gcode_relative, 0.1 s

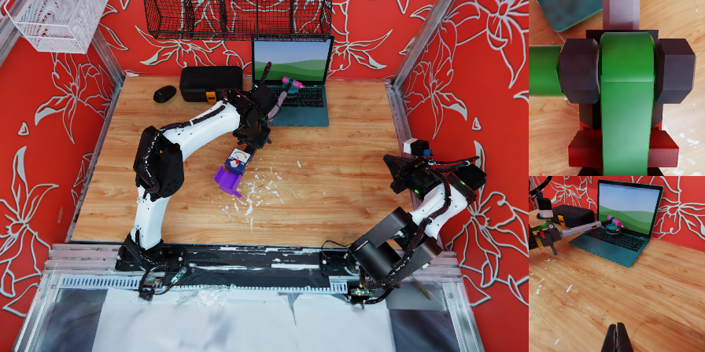R 250 -373 201, 82 50 -29, 52 -86 0, 0. L 370 3 98, 26 -11 -96, -42 -91 -1, 33. Camera -154 -33 869, 46 0 -89, 2 -100 1

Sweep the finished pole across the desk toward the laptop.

T2 G91 G1 X0.0 Y0.1 Z0.4 A0.0 B0.1 C-0.1 S21.2
